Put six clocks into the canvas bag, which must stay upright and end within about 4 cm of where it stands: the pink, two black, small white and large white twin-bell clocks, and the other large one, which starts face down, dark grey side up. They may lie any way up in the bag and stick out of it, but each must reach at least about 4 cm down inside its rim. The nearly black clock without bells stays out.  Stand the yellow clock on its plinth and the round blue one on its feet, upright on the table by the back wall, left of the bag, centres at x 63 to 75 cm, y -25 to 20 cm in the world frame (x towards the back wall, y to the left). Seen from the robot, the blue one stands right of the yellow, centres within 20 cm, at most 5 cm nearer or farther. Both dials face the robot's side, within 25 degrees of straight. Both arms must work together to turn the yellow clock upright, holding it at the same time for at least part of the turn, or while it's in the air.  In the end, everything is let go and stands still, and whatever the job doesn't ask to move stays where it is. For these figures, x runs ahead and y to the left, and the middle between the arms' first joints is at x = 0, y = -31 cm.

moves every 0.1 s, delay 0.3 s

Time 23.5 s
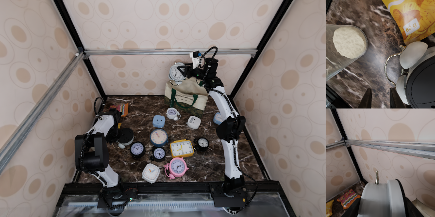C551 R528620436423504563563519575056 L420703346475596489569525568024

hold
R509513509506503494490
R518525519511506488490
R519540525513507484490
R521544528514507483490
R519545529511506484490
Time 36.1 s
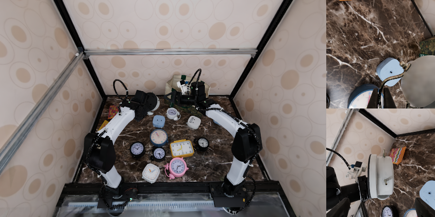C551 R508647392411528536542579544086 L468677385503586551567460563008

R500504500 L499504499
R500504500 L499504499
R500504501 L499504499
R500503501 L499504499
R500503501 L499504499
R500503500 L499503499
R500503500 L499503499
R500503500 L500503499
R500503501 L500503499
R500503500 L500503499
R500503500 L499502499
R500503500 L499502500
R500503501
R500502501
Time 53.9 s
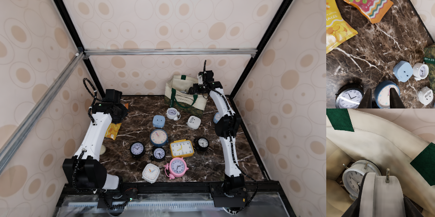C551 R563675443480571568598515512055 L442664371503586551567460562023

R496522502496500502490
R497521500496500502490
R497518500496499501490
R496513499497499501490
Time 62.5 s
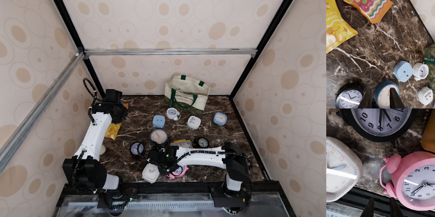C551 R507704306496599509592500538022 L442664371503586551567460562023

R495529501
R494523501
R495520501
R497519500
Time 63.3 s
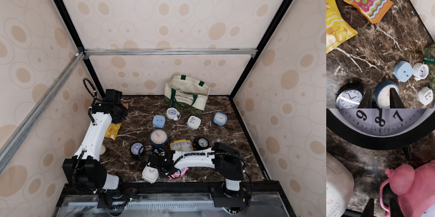C551 R507717306496600509593500538022 L442664371503586551567460562023

R501510499
R501510499
R502510499
R502508499
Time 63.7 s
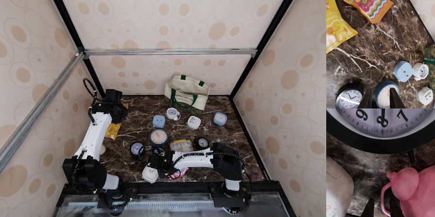C551 R506718306496599509593501538022 L442664371503586551567460562023

R501505499
R500503500
R500503500
R500503500
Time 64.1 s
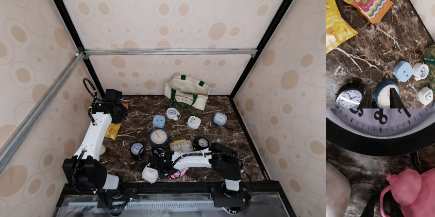C551 R507720306497600509593500538022 L442664371503586551567460562023

R500503500
R500503500
R500503500500500500478
R500503500500500500478
R502503500500500499493
R503503500500499499495
R503502500500499499495
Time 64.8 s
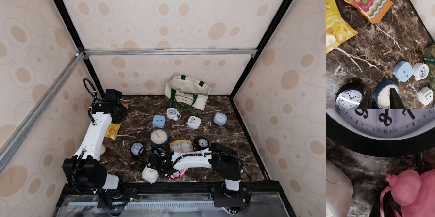C551 R506720306496599509593501538006 L442664371503586551567460562023

R503503500500499499495
R503503500
R503503500
R503503500
R503503500
R503503500
R503503500
R503503500
R503503500
R503487499
R502472499
R503447491498496501495
R503423483497493504495
R495401490497493511495
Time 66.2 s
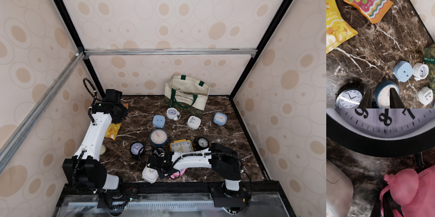C551 R506720306496599509593500537005 L442664371503586551567460562023

R491390500496493516495
R487395520497496519495
R489405532498498520495
R493415545500500520495
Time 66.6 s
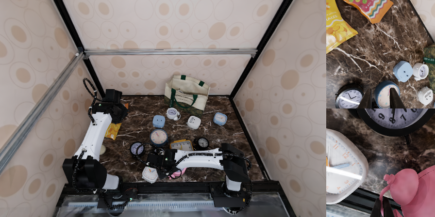C551 R504703303491599508591505541005 L442664371503586551567460562023

R492418549502500522495
R492418552505500524495
R493420555507501525495
R496425559509501524495
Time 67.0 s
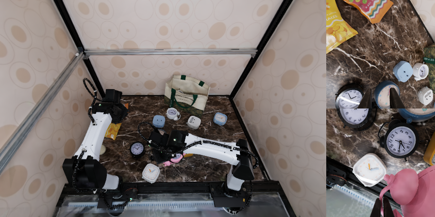C551 R498678315473596508590522538005 L442664371503586551567460562023

R498428562511502523495
R500434566512502522495
R502436568514502521495
R506437570516502521495
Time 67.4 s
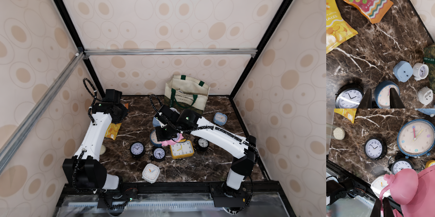C551 R496658335453587517586540533005 L442664371503586551567460562023

R508435572518502521495
R514436573520502520495
R517436573522502520495
R523440573523502518495
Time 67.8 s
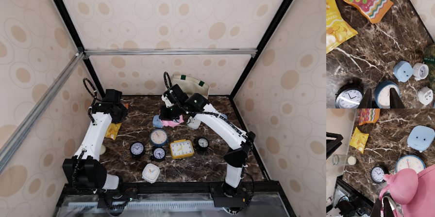C551 R498646359444577529582549529005 L442664371503586551567460562023

R526442572524502517495
R530445572525502515495
R534447570526502514495
R537453565526502512495
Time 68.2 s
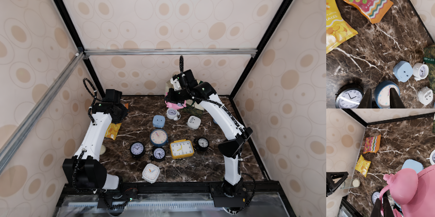C551 R506637384438565544578556528005 L442664371503586551567460562023

R539457562526501511495
R539461557525500509495
R537463555525500508495
R535468550524499507495
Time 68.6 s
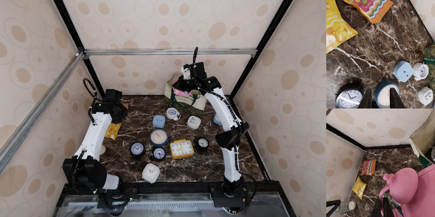C551 R519634409438554558576559527005 L442664371503586551567460562023

R534470545524498506495
R526473535522497505495
R520476529521496504495
R507488518514496503495
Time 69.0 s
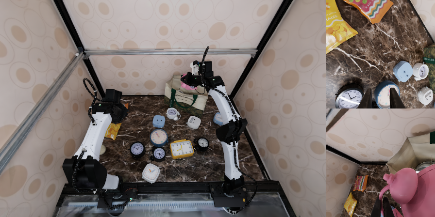C551 R532639428440546566576560527005 L442664371503586551567460562023

R497500512508495503495
R490507508504495503495
R489510508502495503495
R488508507501496503495
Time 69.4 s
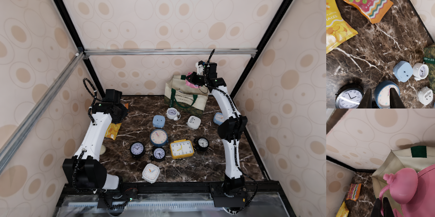C551 R541644437441542570575560527005 L442664371503586551567460562023

R488505506501496504495
R489498504502496504495
R489491503503496505495
R491485502504496505495
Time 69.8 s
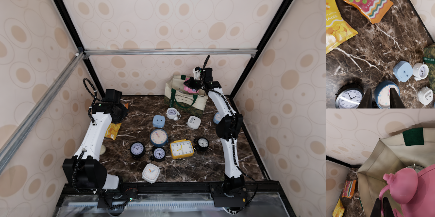C551 R539659440441548565575562522005 L442664371503586551567460562023

R491483503504496505495
R491477501505496504495
R492471500507496504495
R493468498508496504495
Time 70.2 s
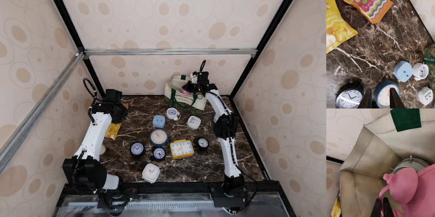C551 R538669441441553561575564517005 L442664371503586551567460562023

R494468498508496504495
R494468498508496504495
R494468498508496504495
R495469498508497503495
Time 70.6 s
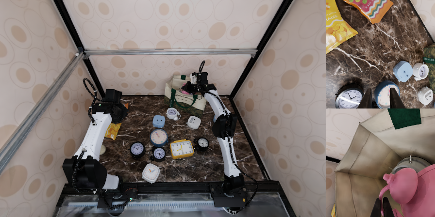C551 R537671442441553561575564516005 L442664371503586551567460562023

R496470499508498502495
R498472500507499502495
R500474499506499501495
R501477499505499501495
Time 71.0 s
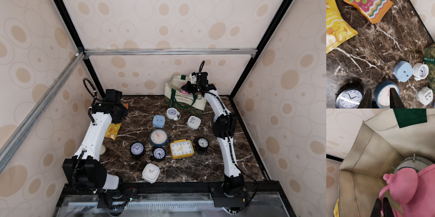C551 R536670442439552559573566518005 L442664371503586551567460562023

R502481500504500500495
R502489500
R502498500
R502507499
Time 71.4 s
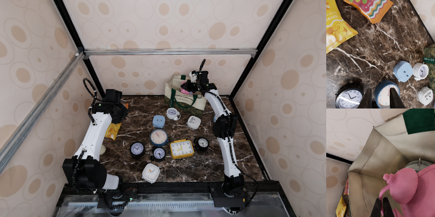C551 R535665442437548561572566522005 L442664371503586551567460562023

R502511499
R502510500
R502509500
R501508500
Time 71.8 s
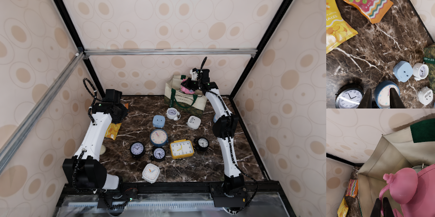C551 R535661442437546562571566524005 L442664371503586551567460562023

R501507501
R501506502
R501506502
R501505501
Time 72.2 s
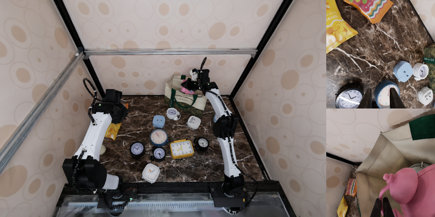C551 R535662441437547561572566524005 L442664371503586551567460562023

R501505501
R500505501
R500505501
R500504501
R500507500
R501510500498500499495
R501511500
R501501500500501499495
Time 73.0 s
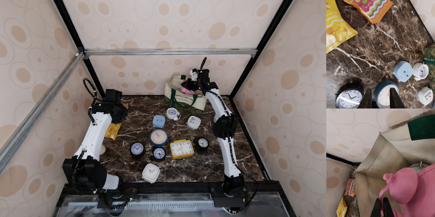C551 R535662442437548562572565523005 L442664371503586551567460562023

R501503501
R501501501500501499495
hold
R500494500
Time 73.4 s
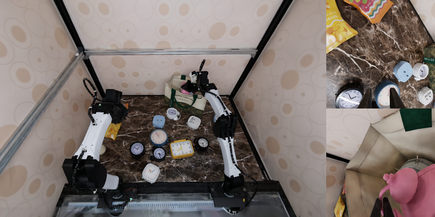C551 R536668441438551560573565520005 L442664371503586551567460562023

R499494500
R499493500
R499493500
R499493500
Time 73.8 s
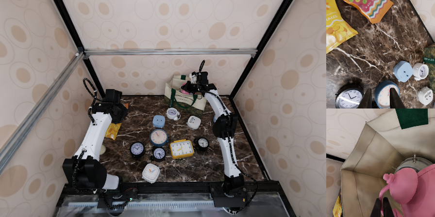C551 R536669441439552560574565519005 L442664371503586551567460562023

R499494500
R499494500
R499495500
R499495500
R499497500
hold
R499503499
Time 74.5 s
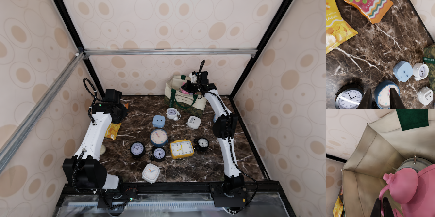C551 R536668441439552560574564519005 L442664371503586551567460562023

R499503499
R499503499
R499503499
R499503499
R500502500
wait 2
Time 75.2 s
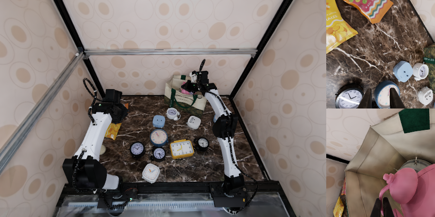C551 R536667441439551561574564520005 L442664371503586551567460562023

hold
R501502501499502501495
R502504503498503502495
R503507504497504503495
R503505505496505504495
R504507506496506505495
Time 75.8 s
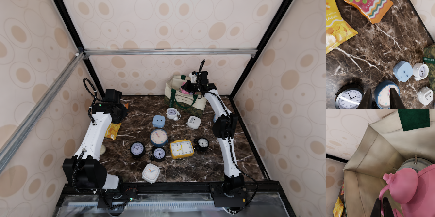C551 R536668441439552560574564519005 L442664371503586551567460562023

R504507507496506505495
R505509508496506505495
R505509508496506505495
R506511509495507505495
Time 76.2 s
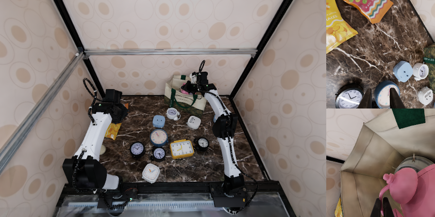C551 R536670442440553560573566515005 L442664371503586551567460562023

R507514510494507505495
R507517511494507505495
R507518511494507505495
R508521510494507505495
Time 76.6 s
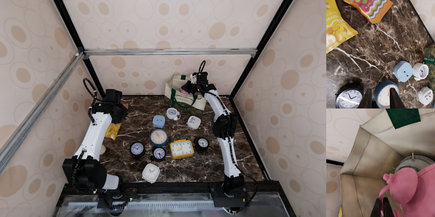C551 R536670442441552561571569510005 L442664371503586551567460562023

R508523511493507505495
R509526511492507505495
R509529511491507505495
R509531511491507505495
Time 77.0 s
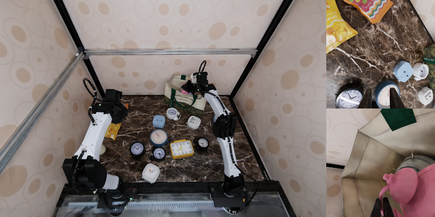C551 R536669443441551562569572506005 L442664371503586551567460562023

R509532510491507504495
R509531508491506503495
R509531507492505502495
R509531506492504501495
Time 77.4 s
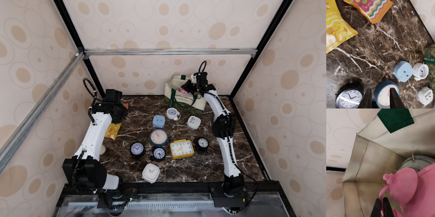C551 R536670444441550563566575502005 L442664371503586551567460562023

R509531506492504501495
R509531506493504500495
R500500500500500500495
R500500500500500500495
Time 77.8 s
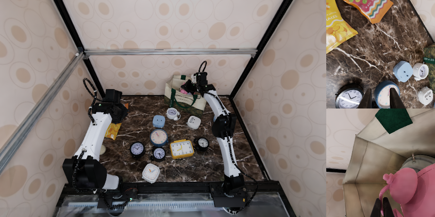C551 R536670445441550564565576501005 L442664371503586551567460562023

hold
hold
R501500500500500500530
R501500499500500500530
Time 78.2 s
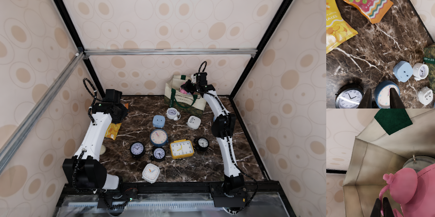C551 R536670445441549564564577500005 L442664371503586551567460562023

R500501499500500500521
hold
R497495499
R497490500
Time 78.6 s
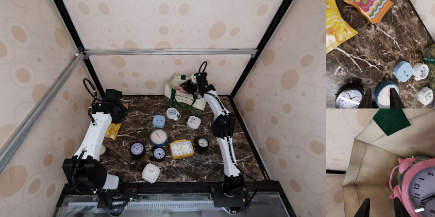C551 R537671446441549564564577499033 L442664371503586551567460562023

R498490500
R499491500
R499491500
R500492500
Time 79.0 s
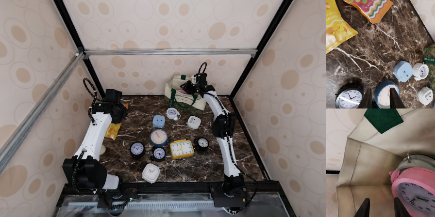C551 R537673446442551563564577498033 L442664371503586551567460562023

R508483490
R517474481
R525447480504502500500
R532415486511504500500
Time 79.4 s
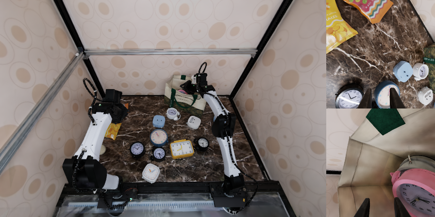C551 R537672446441550564564577498033 L442664371503586551567460562023

R537401484512506501500
R539404475509507500500
R541419462502509500500
R542433454496511500500
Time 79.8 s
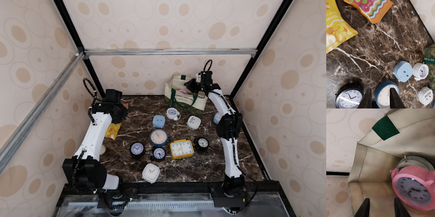C551 R544661442444548567564577498033 L442664371503586551567460562023

R541460444488513501500
R539480438482513503500
R531514432473514504500
R525537433468515506500
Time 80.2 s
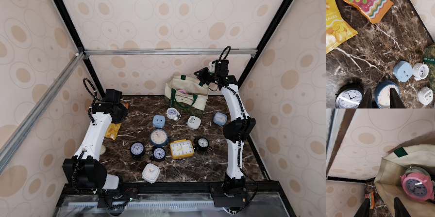C551 R557634434450542576563578498033 L442664371503586551567460562023

R517562435462516507500
R512574438459516508500
R508575439459516507500
R506572437460516507500
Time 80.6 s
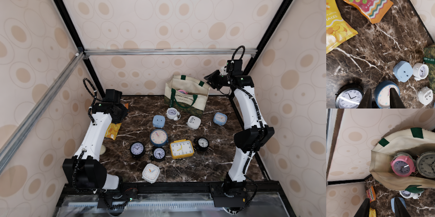C551 R567633414459556572558577473033 L442664371503586551567460562023

R506566433462516506500
R505562430463517505500
R505558428463517504500
R505557427464518504500
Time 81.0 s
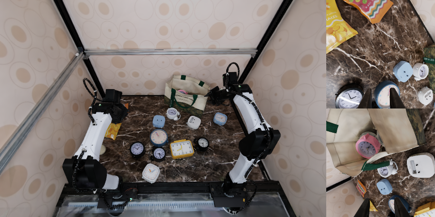C551 R570657397463579550547562437033 L442664371503586551567460562023

R504555426464518503500
R504552426465518502500
R504543432469517502500
R504537437473516502500
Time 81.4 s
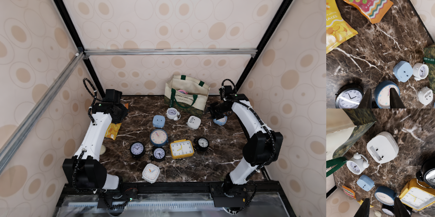C551 R572677377466590526532537413033 L442664371503586551567460562023

R504532449478514501500
R503529459483512501500
R501518475489509501500
R500508484492506501500
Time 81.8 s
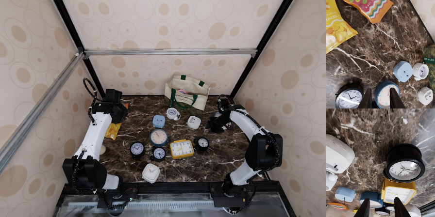C551 R573692359467594505518511402033 L442664371503586551567460562023

R499499490495504501500
R499498489495502501500
R499498488495502501500
R499498487494501501500
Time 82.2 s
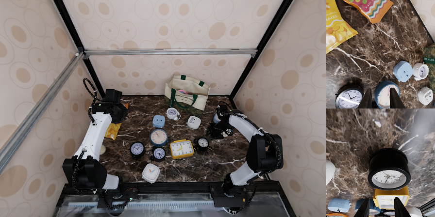C551 R574698354468595500511504401033 L442664371503586551567460562023

R499499487494501501500
R500500488495501501500
R500500491496500501500
R500500494
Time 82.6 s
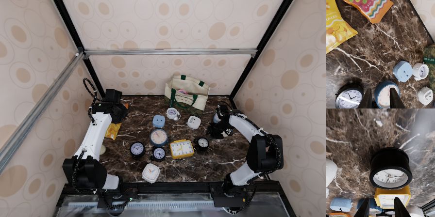C551 R573698354467595500510504401033 L442664371503586551567460562023

R500501497
hold
hold
hold
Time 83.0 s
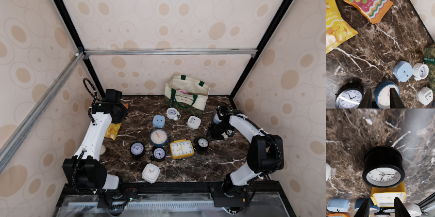C551 R573697351467594497509500400033 L442664371503586551567460562023

R500501501500500500540
R500501501500500500540
R500501501500500500540
R500501501500500500521
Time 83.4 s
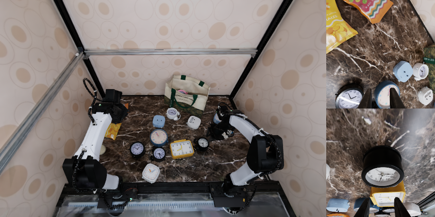C551 R573697351466594496509499400043 L442664371503586551567460562023

R500501501500500500511
hold
hold
hold
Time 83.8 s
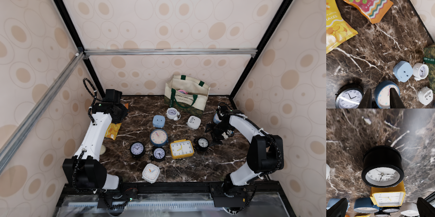C551 R573697351466594496509499400092 L442664371503586551567460562023

R501505499500502500500
R502509498501504500500
R502518499501503500500
R502522502502503500500
R499524506503502500500
R496527507503501500500
